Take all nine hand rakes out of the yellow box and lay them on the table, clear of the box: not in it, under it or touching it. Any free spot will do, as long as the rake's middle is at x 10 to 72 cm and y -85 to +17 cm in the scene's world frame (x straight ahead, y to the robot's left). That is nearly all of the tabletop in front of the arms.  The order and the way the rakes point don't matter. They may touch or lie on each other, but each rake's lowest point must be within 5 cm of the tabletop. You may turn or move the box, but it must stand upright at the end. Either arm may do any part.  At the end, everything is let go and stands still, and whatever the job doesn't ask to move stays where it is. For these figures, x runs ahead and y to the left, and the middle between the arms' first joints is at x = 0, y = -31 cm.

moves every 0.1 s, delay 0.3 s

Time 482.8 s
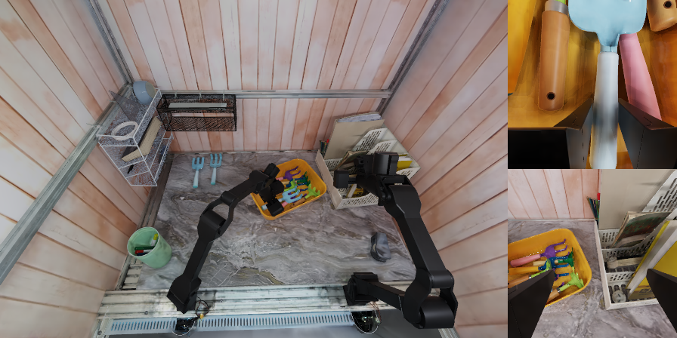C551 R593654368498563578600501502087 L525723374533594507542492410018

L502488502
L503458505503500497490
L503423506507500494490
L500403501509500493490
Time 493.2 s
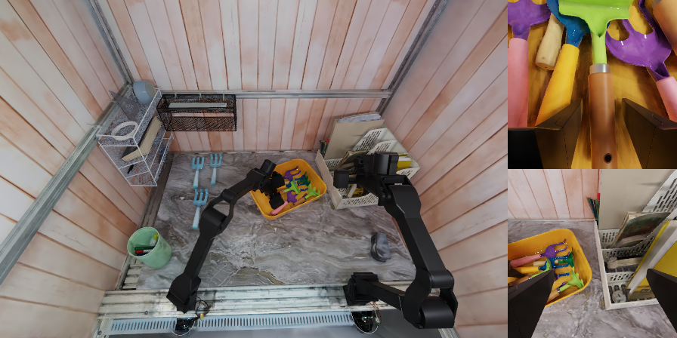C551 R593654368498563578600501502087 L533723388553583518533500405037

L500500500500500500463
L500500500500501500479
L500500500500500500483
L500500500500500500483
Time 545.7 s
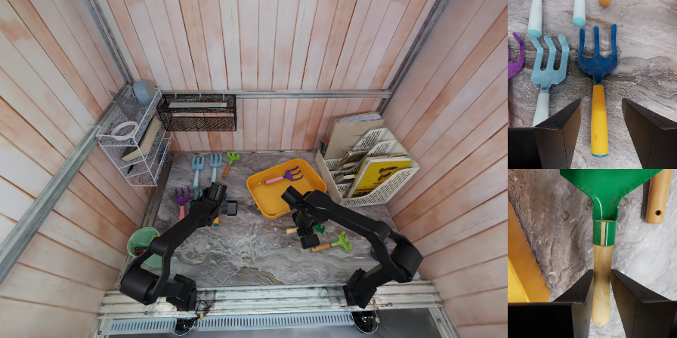C551 R548709334500600509519509402013 L460705363491580559600509502038

R501513498
R500503500
hold
hold
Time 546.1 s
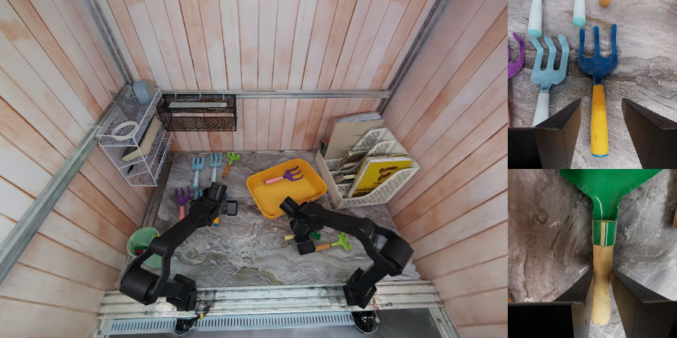C551 R548722334500600509519509402013 L460705363491580559600509502038

hold
R501500499499500499525
R501500499499500499525
R500494500500500500522
R500487499
R500483499
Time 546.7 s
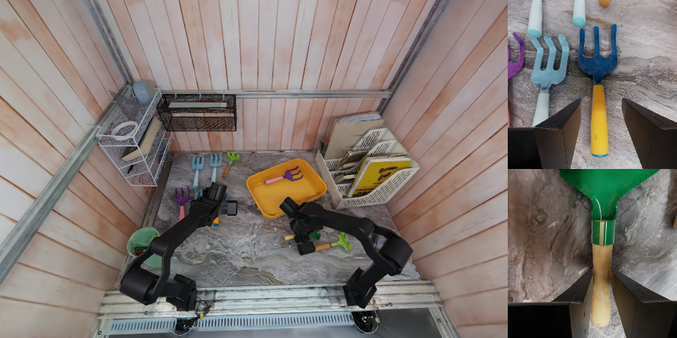C551 R549722333501600508519508402036 L460705363491580559600509502038

R500484499
R500485498
R500486499
R500486499
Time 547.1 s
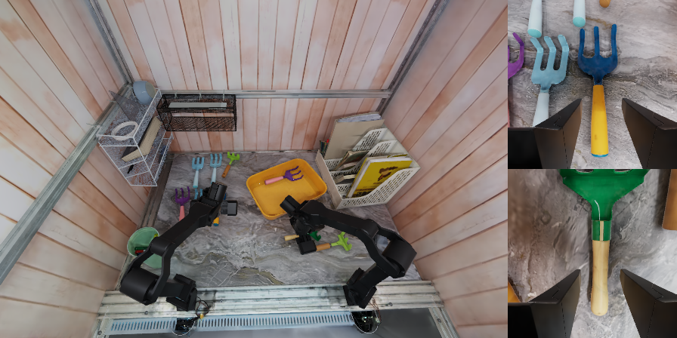C551 R549717333500600509519508402037 L460705363491580559600509502038

R500484499
R500484498
R500484498
R501485498
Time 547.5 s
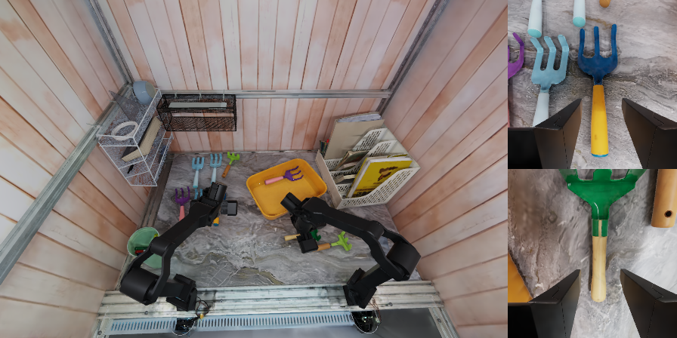C551 R549712333500600509519508402037 L460705363491580559600509502038

R500485499
R500491499
R500496500
hold
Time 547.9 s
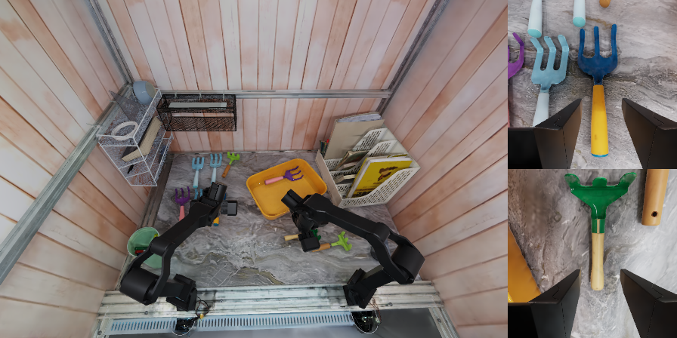C551 R549706332500600509519508402037 L460705363491580559600509502038

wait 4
L502499502500501500500
L510496508501506501500
L520493516501512503500
L530490524501519506500
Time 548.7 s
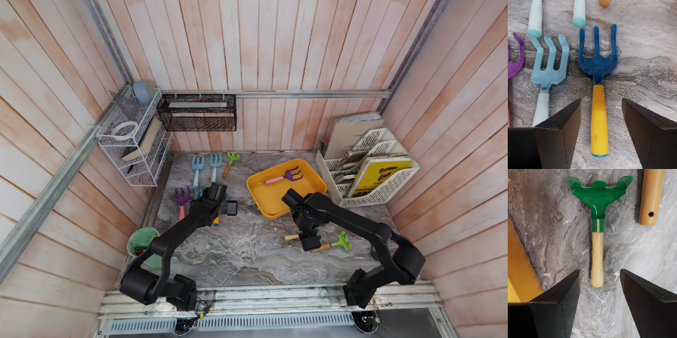C551 R549705332500600509519508402037 L460704363491580560600509502038

L538489529502524508500
L545489532503527509500
L553490533504530509500
L557490533505531510500
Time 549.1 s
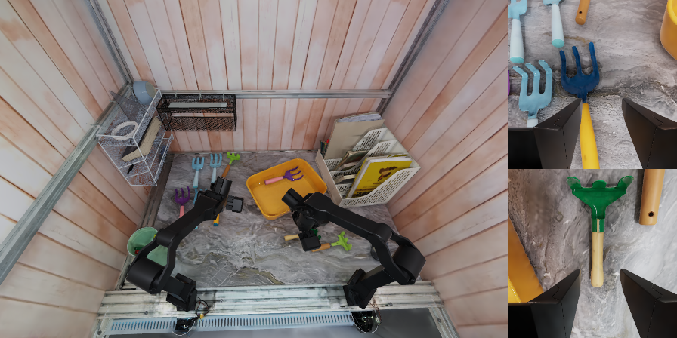C551 R549705332500600509519508402037 L471701372501579562596516479038

L559493531506532511500
L560496528507531511500
L558498524508530510500
L555499519508528509500
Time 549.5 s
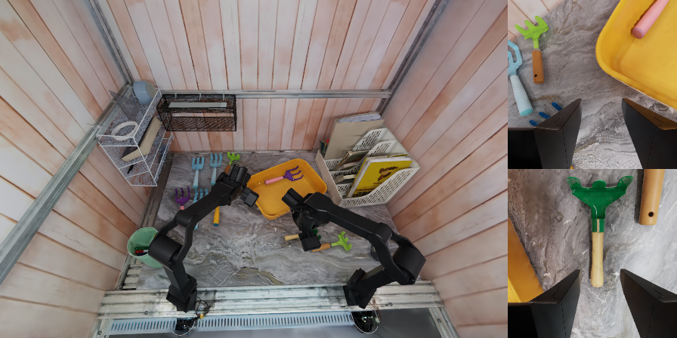C551 R549705332500600509519508402037 L493698385517576562576530442038

L549501514508525507500
L541501511507520506500
L531502507505515505500
L519501504504509503500
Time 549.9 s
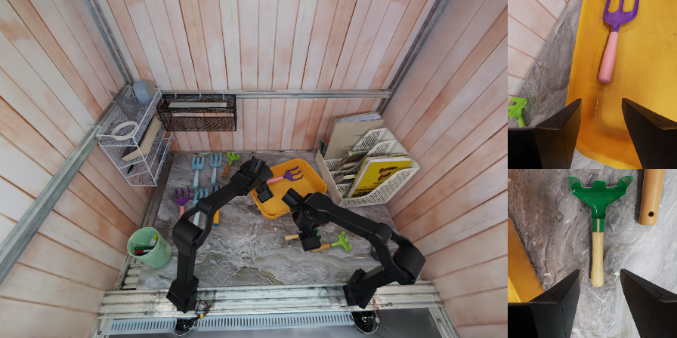C551 R549705332500600509519508402037 L518699394534573559540546421038

L507501502502504501500
hold
hold
hold
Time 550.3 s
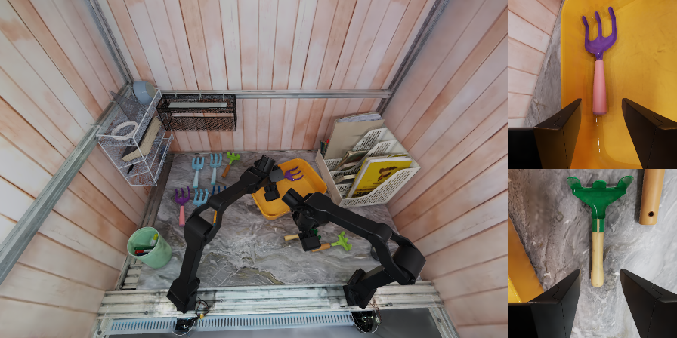C551 R549705332500600509519508402037 L525699395538572558529550419038

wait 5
L503503504
L509513515
L515525527499499501500
L520536533
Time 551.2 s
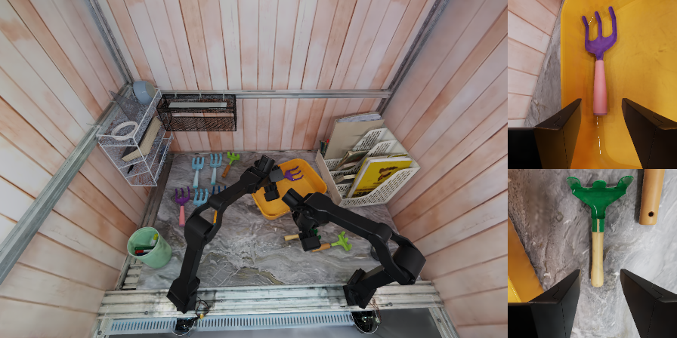C551 R549705332500600509519508402037 L525700396538572558530550419038

L519540533500499502500
L515537527
L509526517
L504510507
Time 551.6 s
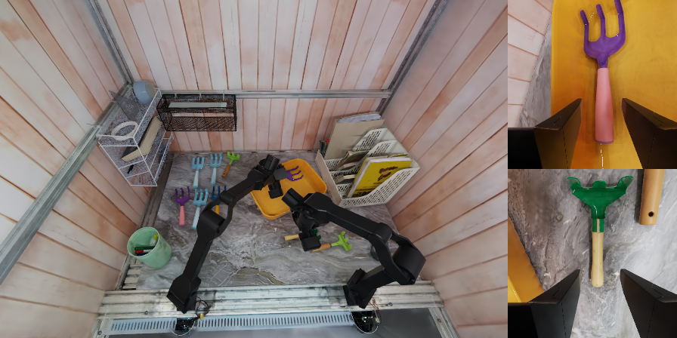C551 R549705332500600509519508402037 L532713408537573557529549418038

L501500502
hold
hold
hold
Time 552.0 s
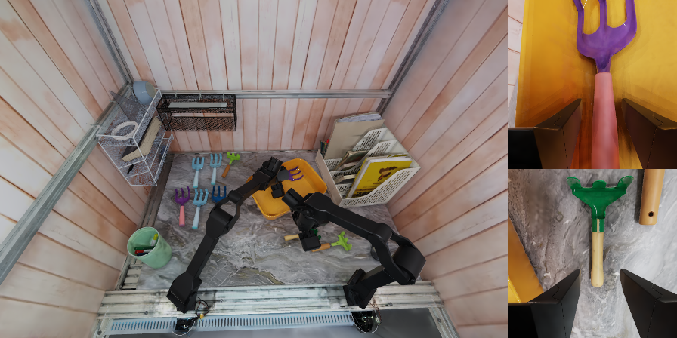C551 R549705332500600509519508402037 L534720412536573558529550418038

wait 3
L500500500500499500462
L500500500500499500462
L500499501500500500479
L499500500500500500484
L500500500500500500484
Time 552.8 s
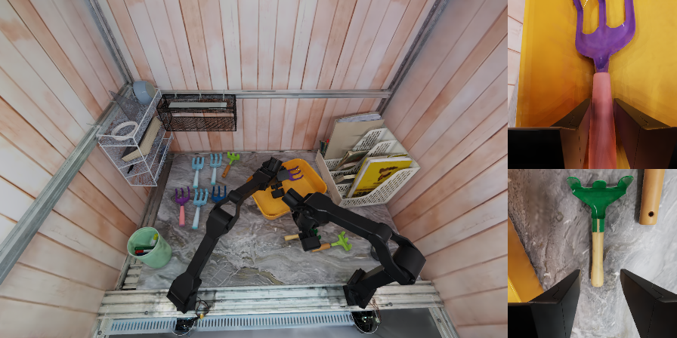C551 R549705332500600509519508402037 L534720412536573558529550419017

L500501500500500500484
hold
L495487501
L484459503
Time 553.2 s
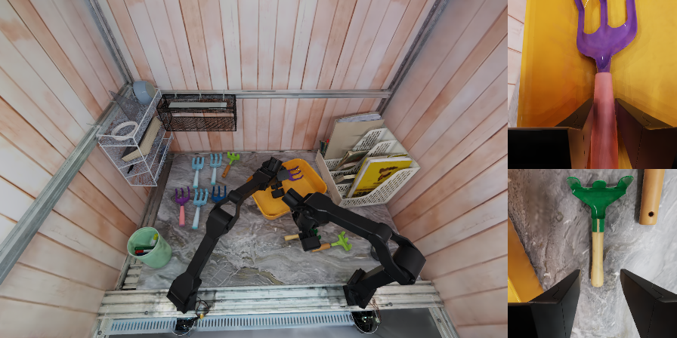C551 R549705332500600509519508402037 L534720412536573558529550419017

L473435503
L476441502
L488473500
L498496499
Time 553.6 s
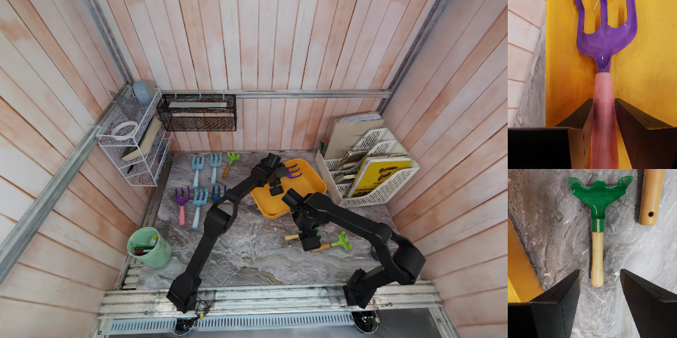C551 R549705332500600509519508402037 L528707413536574558530550418017

L502502498
hold
hold
hold
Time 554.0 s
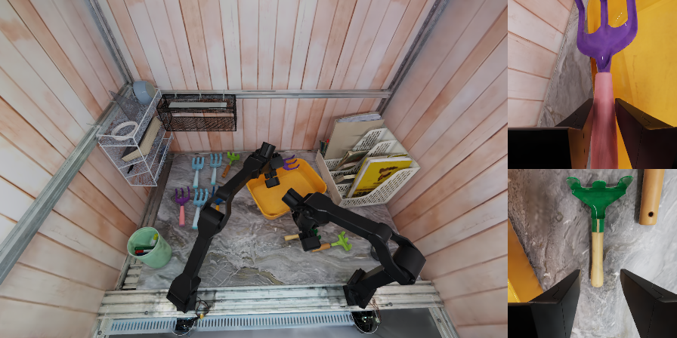C551 R549705332500600509519508402037 L525700413536573558530550419017

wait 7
L484501505497497500490
L446503515491489497490
L402504521485481493490
L379504518482475490490
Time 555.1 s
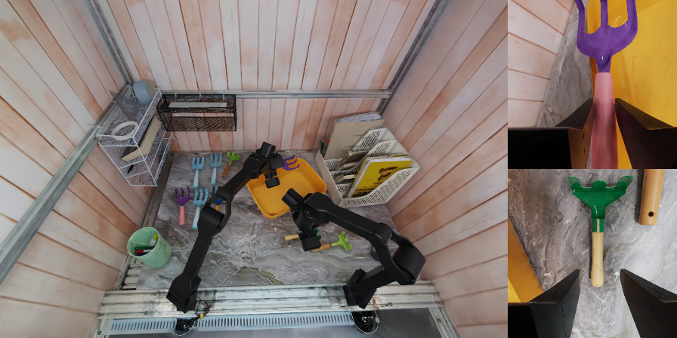C551 R549705332500600509519508402037 L524699413536574557530549418017

L389502507483476490490
L427501499488484492490
L471501497495494496490
L496501498
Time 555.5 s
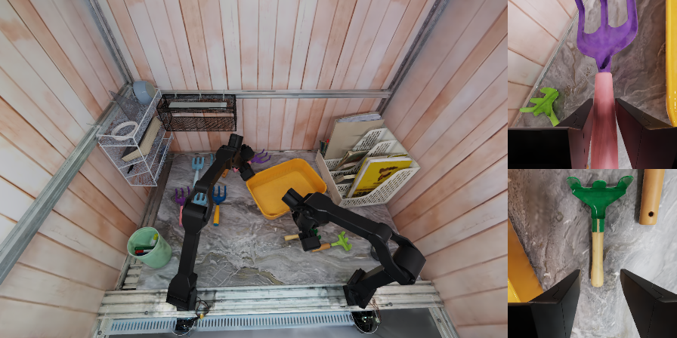C551 R549705332500600509519508402037 L481700420527582550560526425017

L502500499
hold
hold
hold
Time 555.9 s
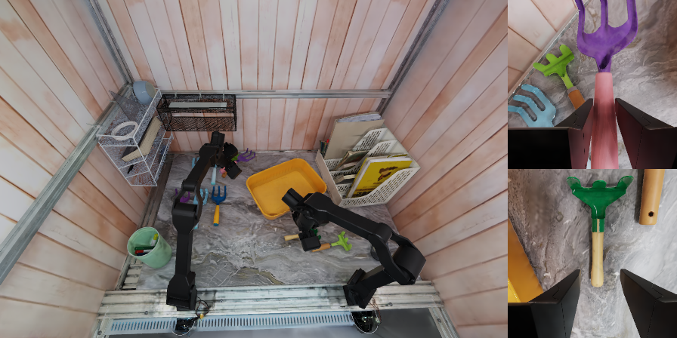C551 R549705332500600509519508402037 L474700418528583548565521427017

L501507501
L500523503
L500540504
L500550502
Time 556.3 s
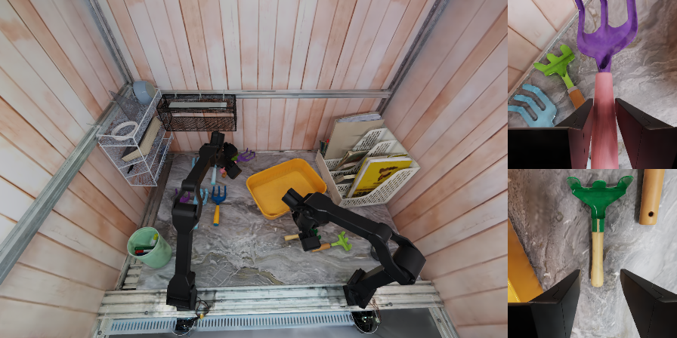C551 R549705332500600509519508402037 L474701419528583548565521427017

L500548499
L499531499
L499512500
hold
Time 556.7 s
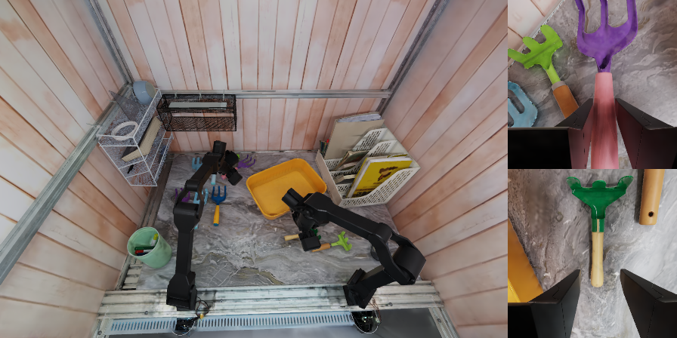C551 R549705332500600509519508402037 L474718419528583548565521427017

hold
hold
hold
hold
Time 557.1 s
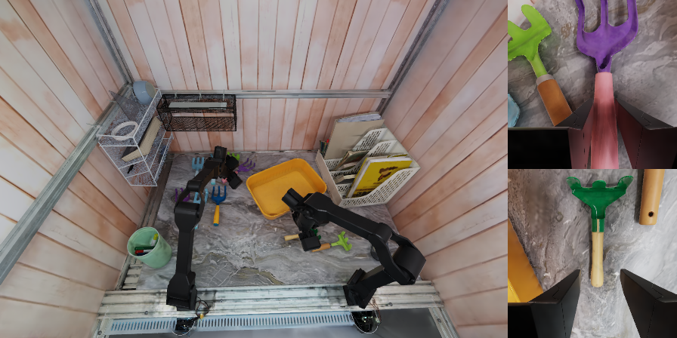C551 R549705332500600509519508402037 L474721419528583548565521427017

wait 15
L500500500500500500521
L500500500500500500521
L501494498500500500519
L502489497
L502485497
L503484497
L503484497
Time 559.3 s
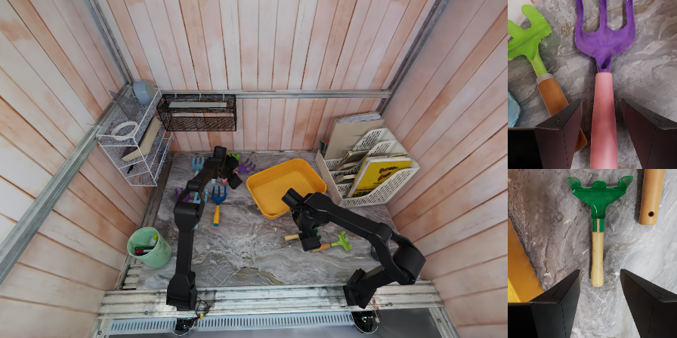C551 R549705332500600509519508402037 L474719418528583548565521427037

L502485498
L501487498
L503486498
L503485498
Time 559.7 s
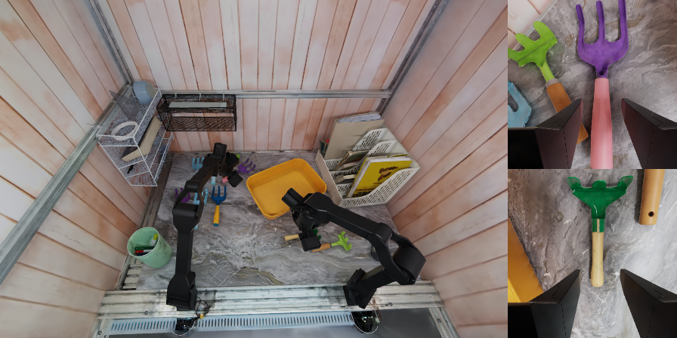C551 R549705332500600509519508402037 L475713417528583548565521427037

L502484498
L502484498
L503486497
L502491498
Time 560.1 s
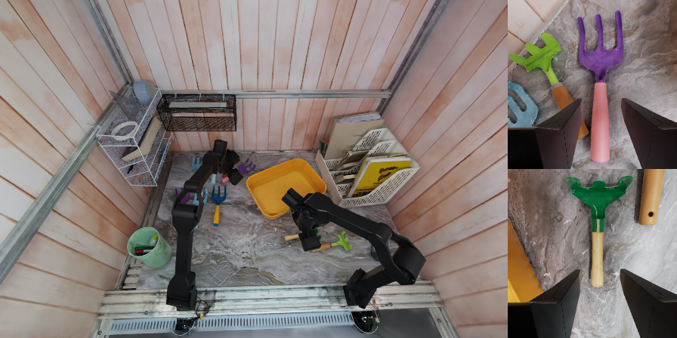C551 R549705332500600509519508402037 L476708416528583548565521427037

L501497500
hold
hold
hold
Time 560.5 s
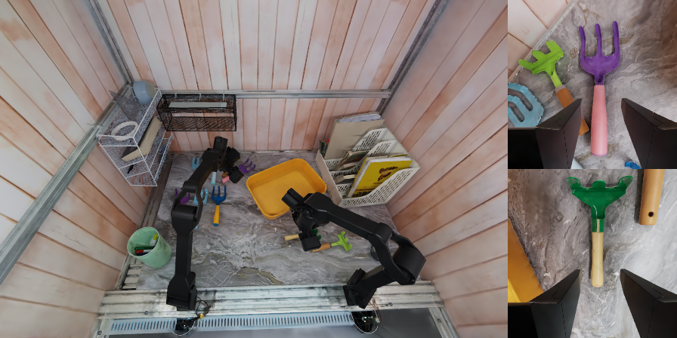C551 R549705332500600509519508402037 L476704416528583548565521427037

hold
hold
hold
hold
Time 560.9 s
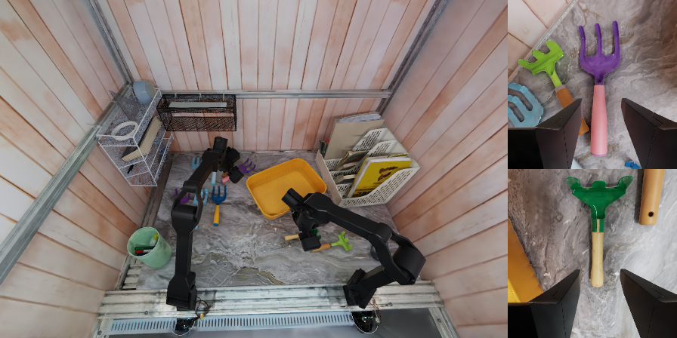C551 R549705332500600509519508402037 L476704416528583548565521427037

hold
hold
hold
hold
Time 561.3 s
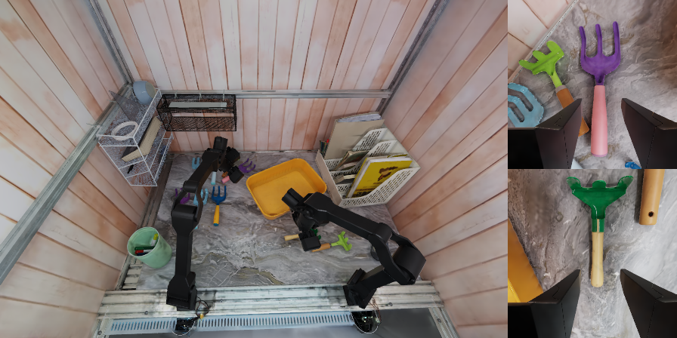C551 R549705332500600509519508402037 L476704416528583549565521427037

hold
hold
hold
hold
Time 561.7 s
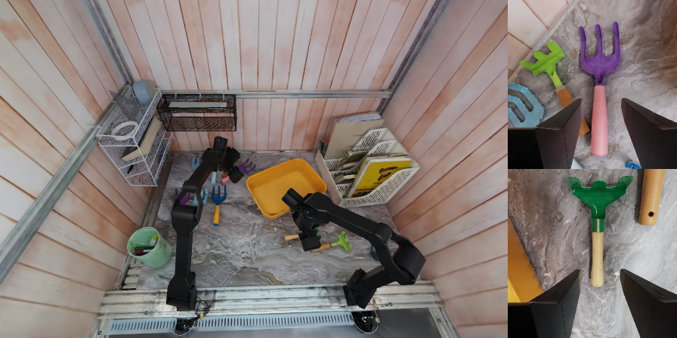C551 R549705332500600509519508402037 L476704416528583549565521427037

done
